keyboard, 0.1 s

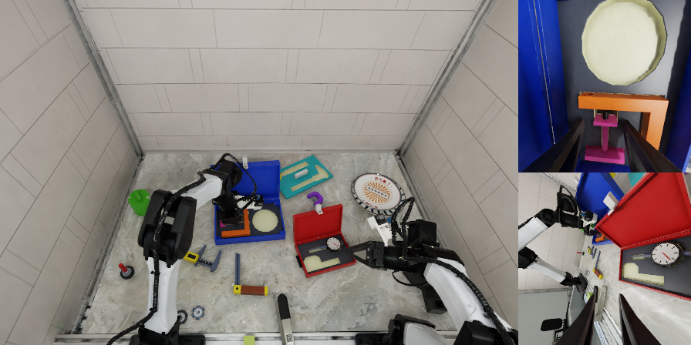R 266 741 339, -85 41 34, 50 83 24, 30. L -74 857 527, 25 96 10, 10 7 -99, 53. Camera 886, 1 76 65, 100 -1 0

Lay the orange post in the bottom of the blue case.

R> a3 r4 w9 i1 e4 j1 x1 L> x30
